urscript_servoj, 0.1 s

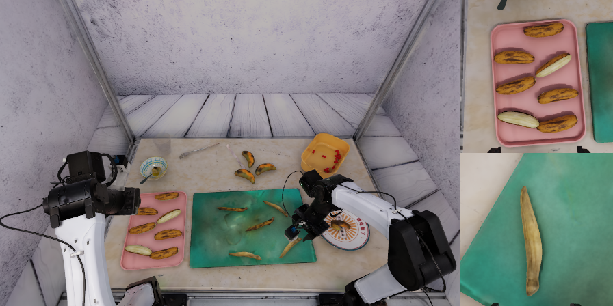R joints 21 89 58 -63 -17 -105, 208 -171 89, -15 26 -95, 82 58 3, 41. L joints 18 62 84 -85 9 17, 206 348 304, 49 0 -87, 1 -100 0, 45. Camera -133 63 888, 66 1 -75, 0 -100 -1
servoj([0.3684, 1.5503, 1.0157, -1.0957, -0.2921, -1.8354]) # right
rq_move(134) # right
servoj([0.3174, 1.0786, 1.4720, -1.4757, 0.1546, 0.2887]) # left
rq_move(122) # left

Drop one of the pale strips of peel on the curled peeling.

servoj([0.3985, 1.5794, 1.0331, -1.1165, -0.2277, -1.8930]) # right
rq_move(136) # right
